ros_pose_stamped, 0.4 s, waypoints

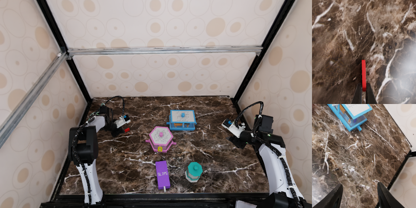R 330 -336 199, 61 22 -76, 69 -62 37, 55. L 451 273 24, 27 -45 -85, -86 -52 0, 4. Camera -109 38 907, 67 2 -74, 2 -100 -1
right_pose: {position: {x: 0.3298, y: -0.3364, z: 0.1988}, orientation: {x: 0.832, y: 0.432, z: 0.345, w: 0.044}}
right_gripper: {position: 0.0545}
left_pose: {position: {x: 0.4507, y: 0.2732, z: 0.0235}, orientation: {x: 0.837, y: -0.473, z: 0.240, w: 0.135}}
left_gripper: {position: 0.0042}

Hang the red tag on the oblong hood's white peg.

right_pose: {position: {x: 0.3253, y: -0.1806, z: 0.1999}, orientation: {x: 0.727, y: 0.474, z: 0.447, w: 0.216}}
right_gripper: {position: 0.0673}
left_pose: {position: {x: 0.4425, y: 0.2580, z: 0.0783}, orientation: {x: 0.834, y: -0.481, z: 0.236, w: 0.131}}
left_gripper: {position: 0.0000}
